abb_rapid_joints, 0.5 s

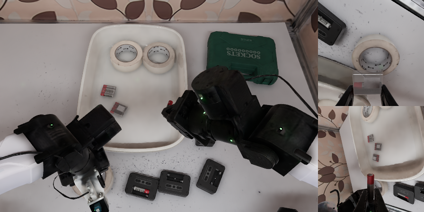R joints 47 70 62 -37 0 75, 242 -48 237, 49 53 -69, -26 -66 -70, 8. L joints -48 78 55 -62 -5 108, 166 138 107, 11 -1 -99, -40 92 -6, 41. Camera 0 2 729, 47 -5 -88, -4 -100 4
T_ROB_R: MoveAbsJ [47.1,69.7,62.5,-36.8,-0.3,74.6], vmax, fine, tool0;
T_ROB_R: g_MoveTo 8.4;
T_ROB_L: MoveAbsJ [-48.4,77.8,54.8,-62.1,-4.5,108.1], vmax, fine, tool0;
T_ROB_L: g_MoveTo 41.3;

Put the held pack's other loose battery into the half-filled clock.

T_ROB_R: MoveAbsJ [47.0,69.6,62.6,-37.0,-0.8,74.3], vmax, fine, tool0;
T_ROB_R: g_MoveTo 0.0;
T_ROB_L: MoveAbsJ [-54.8,76.8,44.2,-51.3,-15.4,111.5], vmax, fine, tool0;
T_ROB_L: g_MoveTo 25.1;
